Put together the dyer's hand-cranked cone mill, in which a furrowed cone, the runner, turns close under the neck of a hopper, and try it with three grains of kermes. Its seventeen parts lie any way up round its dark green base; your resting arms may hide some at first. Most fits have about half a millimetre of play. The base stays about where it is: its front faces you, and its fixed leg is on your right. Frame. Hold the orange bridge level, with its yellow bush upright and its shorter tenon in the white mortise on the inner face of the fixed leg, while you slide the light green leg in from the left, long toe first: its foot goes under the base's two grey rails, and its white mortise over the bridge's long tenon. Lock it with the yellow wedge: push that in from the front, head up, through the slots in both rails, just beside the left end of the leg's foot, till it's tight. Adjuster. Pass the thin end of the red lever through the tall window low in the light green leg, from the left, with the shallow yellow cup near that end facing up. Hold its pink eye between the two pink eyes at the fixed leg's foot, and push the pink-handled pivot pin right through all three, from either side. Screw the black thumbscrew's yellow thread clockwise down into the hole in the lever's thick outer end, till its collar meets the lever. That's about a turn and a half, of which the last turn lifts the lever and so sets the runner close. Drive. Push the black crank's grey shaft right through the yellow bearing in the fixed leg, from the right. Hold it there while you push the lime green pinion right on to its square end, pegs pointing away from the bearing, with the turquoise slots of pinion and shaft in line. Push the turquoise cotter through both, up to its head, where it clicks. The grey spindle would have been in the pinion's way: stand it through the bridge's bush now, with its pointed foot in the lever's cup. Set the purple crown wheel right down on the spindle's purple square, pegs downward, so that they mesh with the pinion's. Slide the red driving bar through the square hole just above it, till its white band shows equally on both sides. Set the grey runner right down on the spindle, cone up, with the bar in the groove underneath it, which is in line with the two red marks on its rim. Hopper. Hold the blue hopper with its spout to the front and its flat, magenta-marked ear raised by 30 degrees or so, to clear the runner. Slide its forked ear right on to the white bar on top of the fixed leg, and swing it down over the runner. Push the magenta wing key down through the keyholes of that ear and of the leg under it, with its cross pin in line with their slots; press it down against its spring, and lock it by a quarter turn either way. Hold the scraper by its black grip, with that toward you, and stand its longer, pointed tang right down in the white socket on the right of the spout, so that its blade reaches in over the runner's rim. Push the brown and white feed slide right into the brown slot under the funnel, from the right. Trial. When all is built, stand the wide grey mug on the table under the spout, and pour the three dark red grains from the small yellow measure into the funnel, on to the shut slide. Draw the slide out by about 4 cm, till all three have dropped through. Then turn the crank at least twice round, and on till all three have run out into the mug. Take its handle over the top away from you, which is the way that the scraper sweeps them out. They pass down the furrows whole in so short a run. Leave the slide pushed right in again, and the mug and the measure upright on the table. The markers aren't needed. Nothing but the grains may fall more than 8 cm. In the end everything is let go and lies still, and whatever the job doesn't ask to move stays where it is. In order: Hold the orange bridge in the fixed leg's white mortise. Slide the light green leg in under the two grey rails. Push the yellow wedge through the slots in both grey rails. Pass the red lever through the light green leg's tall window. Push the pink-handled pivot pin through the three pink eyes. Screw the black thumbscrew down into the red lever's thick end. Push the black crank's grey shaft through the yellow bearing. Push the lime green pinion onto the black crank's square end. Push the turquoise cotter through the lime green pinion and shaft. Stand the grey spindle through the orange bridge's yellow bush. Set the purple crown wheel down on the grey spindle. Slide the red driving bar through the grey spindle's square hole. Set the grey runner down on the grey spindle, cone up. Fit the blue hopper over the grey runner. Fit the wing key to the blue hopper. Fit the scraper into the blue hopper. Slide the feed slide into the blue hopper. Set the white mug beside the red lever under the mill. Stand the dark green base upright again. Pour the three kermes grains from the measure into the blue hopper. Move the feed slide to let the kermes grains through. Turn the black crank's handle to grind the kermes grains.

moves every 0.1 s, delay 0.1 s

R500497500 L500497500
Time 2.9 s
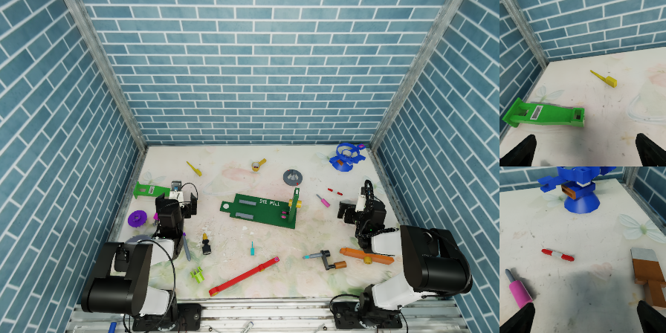C550 R604710377515550585599498484095 L434695378485532593598518510095

R500494501 L500494501
R500483501 L499484501
R501470503 L499472502
R502451504503500500500 L497456502502499499500
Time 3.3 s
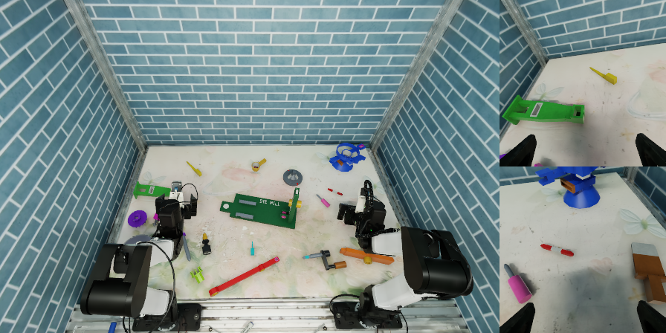C550 R603711375515553584599498484095 L434696377485534593598518510095

R503441504503501500500 L496450500501499499500
R503435494 L491450490497498497500
R504434483 L486455481492498495500
R503436468495501500500 L484459467489497493500
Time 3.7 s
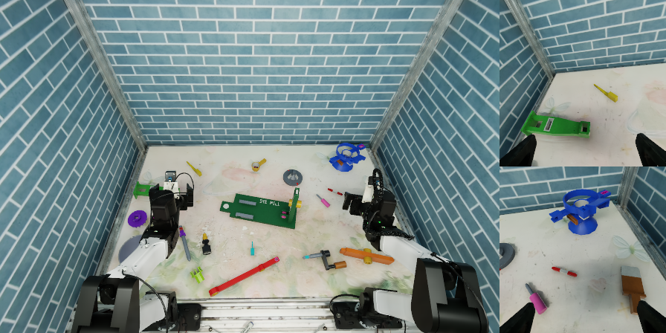C550 R604690376515547587599499483095 L432678377483530594598517512095

R503438458494502500500 L487463457487498491500
R498446445493501500500 L492471444485499490500
R497454437492501501500 L495476435484499489500
R495464429491501501500 L500485427484499489500
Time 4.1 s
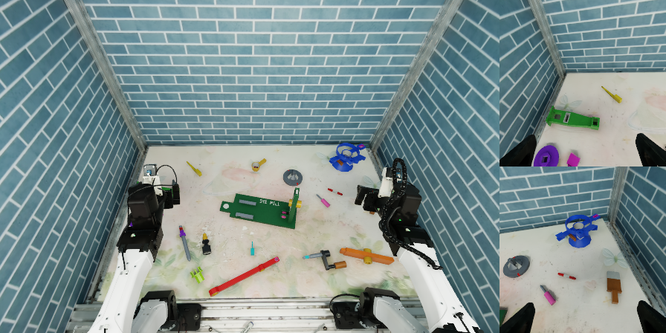C550 R604667365518544588598498481095 L426660365481535592598511516095

R493471426490500501500 L505491422484499488500
R490481429491499501500 L509499425485499489500
R489487433492499501500 L512503430486499489500
R490495448493499501500 L512508448488500491500
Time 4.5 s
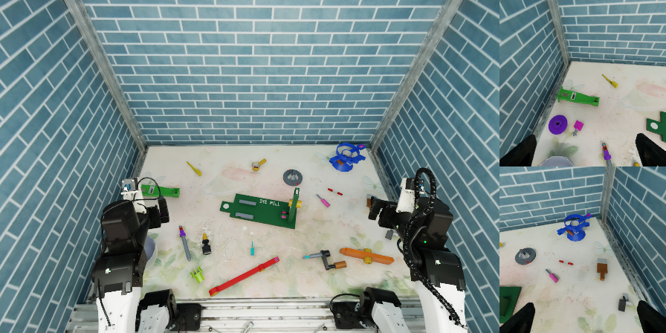C550 R603654344520546587598498479095 L426651343481542589598504519095

R491500463493499502500 L510510462490500492500
R494502479495499501500 L507509477493501495500
R496499488497499501500 L505503487496501496500
R498495493 L504498493
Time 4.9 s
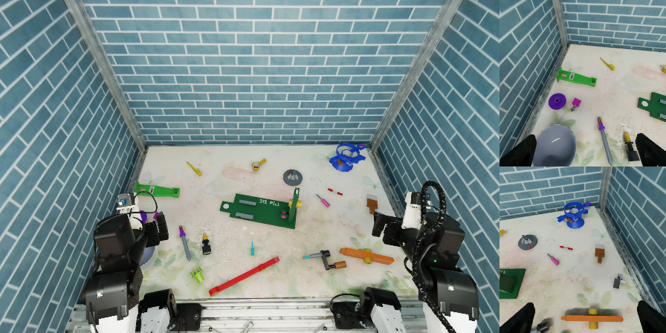C550 R601655333519552583598497479095 L427654332483552584598500520095

R499491496 L504494496
R498489498503499500500 L503492497
R498488498504499500500 L502492498
R498490499503499500500 L502493498
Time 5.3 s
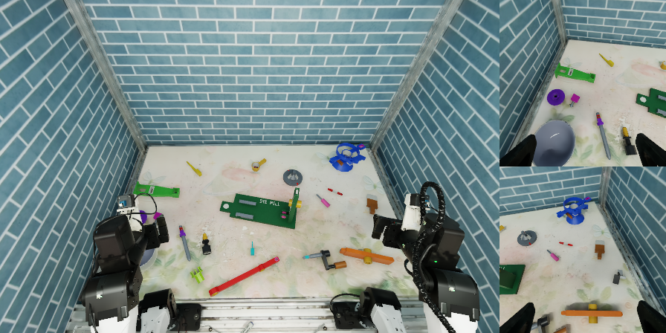C550 R601655332519553583598497479095 L428654331484553583598499519095

R498494499 L501496499
R499497500
hold
hold
